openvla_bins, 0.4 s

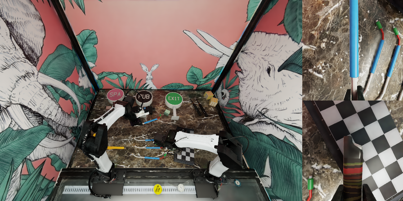R 171 298 804, 34 35 87, 77 42 -47, 23. L -75 164 863, 50 56 66, 38 54 -75, 6. Camera 892, 1 -64 -77

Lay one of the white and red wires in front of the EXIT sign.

101 120 134 148 100 81 50 128 122 123 120 124 119 6
